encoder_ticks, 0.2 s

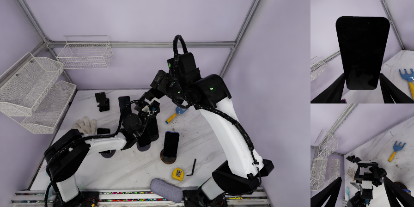R joints 32 94 127 -71 8 52, 346 -107 412, 73 30 -62, -15 -81 -56, 92. L joints -49 110 62 61 -28 41, 407 -51 277, 91 -35 20, -20 -81 -55, 71. Camera -57 -62 795, 64 -1 -77, -1 -100 1
2415,3113,3493,1240,2144,2643,92,1490,3298,2755,2738,1735,2515,71

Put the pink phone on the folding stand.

2417,3117,3538,1196,2158,2648,93,1520,3229,2712,2626,1723,2400,58
